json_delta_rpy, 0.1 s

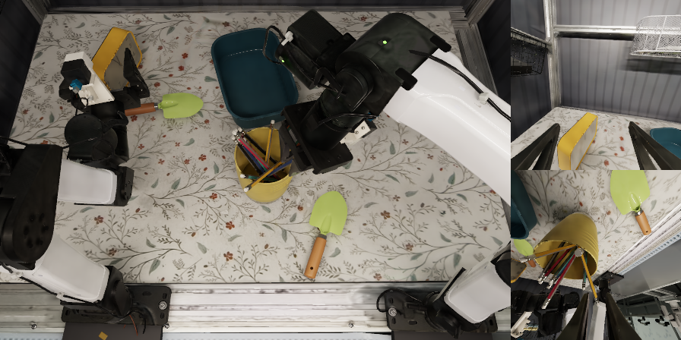R 211 -12 221, -13 33 -93, -89 -45 -3, 24. L 419 332 202, 97 19 18, 17 -98 8, 93. Camera 0 37 726, 37 1 -93, 2 -100 -1

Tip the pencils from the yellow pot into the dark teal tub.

{"right": {"position": {"x": -0.6, "y": 0.0, "z": -8.9}, "rotation": {"roll": 0.2, "pitch": 0.1, "yaw": 0.6}}}
